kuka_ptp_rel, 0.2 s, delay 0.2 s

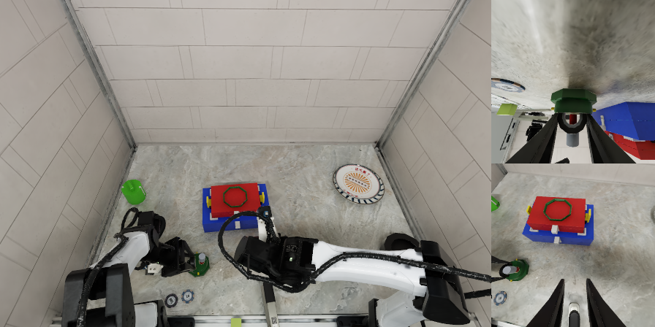R joints 74 91 70 -45 40 55, 202 7 172, 70 12 -71, 17 -98 0, 29. L joints 10 75 32 -46 35 -92, 184 234 44, 8 -56 -82, 99 17 -2, 40. Camera -122 66 886, 65 -1 -76, -1 -100 1

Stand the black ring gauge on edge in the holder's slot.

R: GRIP(28.1)
L: PTP_REL {A1 0.00, A2 0.00, A3 0.00, A4 -0.01, A5 0.07, A6 0.00}
L: GRIP(53.1)
